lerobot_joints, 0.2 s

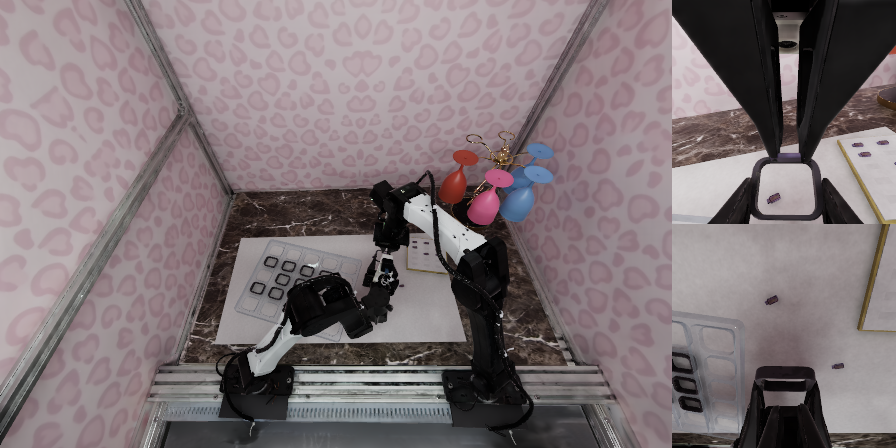R joints 32 123 116 -80 -5 39, 353 -64 134, -1 10 -99, -12 -99 -10, 12. L joints -63 132 53 80 -54 8, 340 -55 96, 99 -14 -1, -15 -98 -10, 47. Camera -117 36 887, 60 6 -79, 4 -100 -5
{"right_j1.pos": 32.1, "right_j2.pos": 122.6, "right_j3.pos": 115.7, "right_j4.pos": -79.7, "right_j5.pos": -5.1, "right_j6.pos": 39.2, "right_grip.pos": 13, "left_j1.pos": -62.6, "left_j2.pos": 131.5, "left_j3.pos": 52.9, "left_j4.pos": 80.3, "left_j5.pos": -54.3, "left_j6.pos": 7.9, "left_grip.pos": 50}

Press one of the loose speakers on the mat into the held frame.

{"right_j1.pos": 32.7, "right_j2.pos": 121.9, "right_j3.pos": 112.5, "right_j4.pos": -76.1, "right_j5.pos": -6.0, "right_j6.pos": 40.2, "right_grip.pos": 0, "left_j1.pos": -62.6, "left_j2.pos": 131.5, "left_j3.pos": 52.9, "left_j4.pos": 80.3, "left_j5.pos": -54.3, "left_j6.pos": 7.9, "left_grip.pos": 4}
